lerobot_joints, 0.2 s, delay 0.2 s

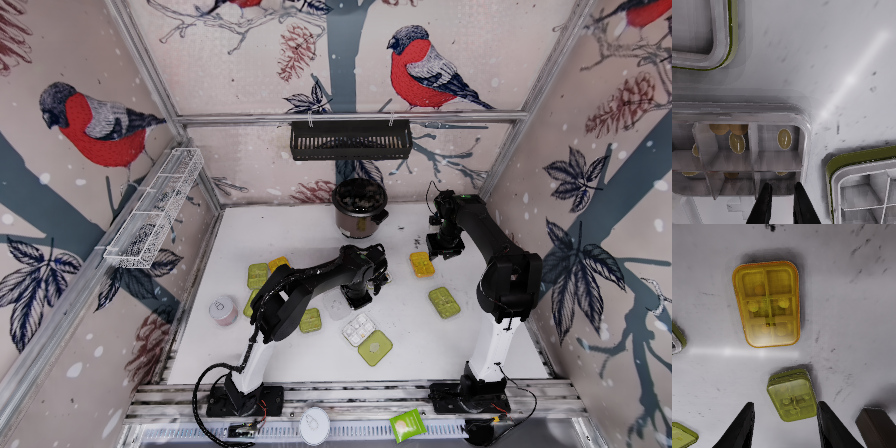R joints 4 115 104 -81 1 0, 379 -283 124, -2 -1 -100, 5 -100 0, 42. L joints -48 123 94 -62 2 15, 267 -4 30, -1 0 -100, -89 -45 1, 13. Camera -118 50 887, 65 0 -76, -1 -100 -1
{"right_j1.pos": 3.6, "right_j2.pos": 114.9, "right_j3.pos": 104.2, "right_j4.pos": -80.9, "right_j5.pos": 0.8, "right_j6.pos": 0.0, "right_grip.pos": 46, "left_j1.pos": -48.5, "left_j2.pos": 123.2, "left_j3.pos": 94.2, "left_j4.pos": -61.8, "left_j5.pos": 1.7, "left_j6.pos": 14.7, "left_grip.pos": 15}

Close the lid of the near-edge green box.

{"right_j1.pos": 3.6, "right_j2.pos": 114.9, "right_j3.pos": 104.2, "right_j4.pos": -80.9, "right_j5.pos": 0.8, "right_j6.pos": 0.0, "right_grip.pos": 46, "left_j1.pos": -51.2, "left_j2.pos": 116.4, "left_j3.pos": 92.7, "left_j4.pos": -63.0, "left_j5.pos": 1.7, "left_j6.pos": 9.8, "left_grip.pos": 22}
